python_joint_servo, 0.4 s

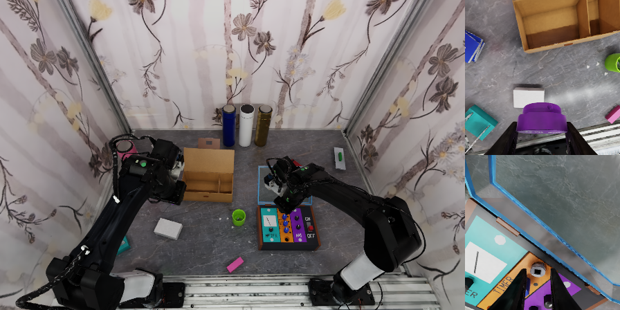R joints 30 94 68 -57 -1 -10, 267 -147 88, 7 6 -100, 64 -77 0, 27. L joints -14 76 78 -78 1 -1, 251 239 211, 24 -6 -97, -26 -97 0, 51. Camera -116 62 882, 62 -2 -78, -1 -100 1
right.servo_j([0.517, 1.642, 1.178, -1.001, -0.015, -0.180])
right.gripper.move(0.027)
left.servo_j([-0.250, 1.321, 1.357, -1.358, 0.021, -0.012])
left.gripper.move(0.051)

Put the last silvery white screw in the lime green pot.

right.servo_j([0.526, 1.683, 1.152, -0.952, -0.014, -0.171])
right.gripper.move(0.028)
left.gripper.move(0.039)
